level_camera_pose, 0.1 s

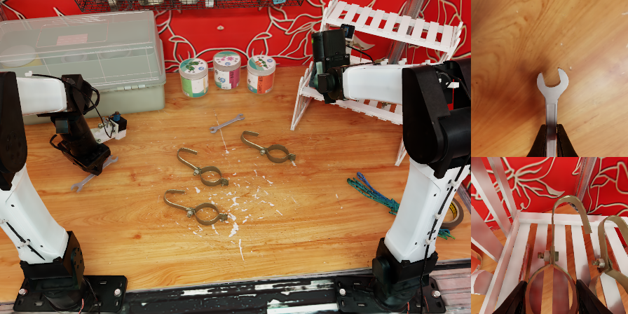R 258 547 745, 35 50 79, 92 -1 -40, 50. L -330 673 540, 0 100 8, 81 5 -58, 10. Camera 708, 1 76 65, 100 -1 0
R565637436535550579592499460050 L418668385500600508581505442010

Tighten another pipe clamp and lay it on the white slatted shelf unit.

R566638436538548579591498458063 L418673380500600499582499443000
